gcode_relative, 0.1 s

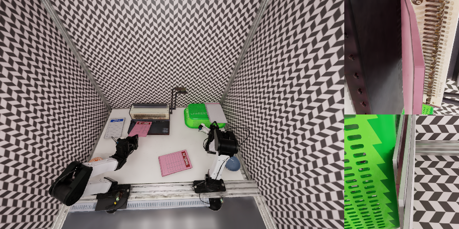R 416 -432 112, 91 -40 -9, 9 -2 100, 35. L 335 187 115, 92 -23 -33, 33 -2 94, 2. Camera -126 -61 883, 65 -3 -76, -5 -100 0

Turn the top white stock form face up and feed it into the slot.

T1 G91 G1 X1.9 Y-0.9 Z0.1 A0.1 B-0.1 C-0.2 S35.7
T2 G91 G1 X-7.1 Y-8.1 Z25.2 A-0.1 B-0.3 C-2.7 S0.0
